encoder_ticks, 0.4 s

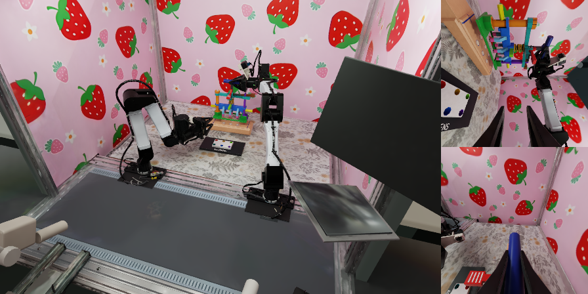R joints 18 138 134 -14 -74 -20, 505 19 301, -3 100 -8, 100 4 4, 19. L joints -54 86 13 74 -26 -88, 271 64 172, 89 -45 2, -3 0 100, 35. Camera -871 -350 872, 78 25 -58, 30 -95 0
2251,3616,3567,1888,1206,1816,19,1436,3024,2201,2889,1747,1044,35

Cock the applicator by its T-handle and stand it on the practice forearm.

2248,3622,3540,1883,1197,1805,0,1436,3024,2202,2889,1747,1044,35
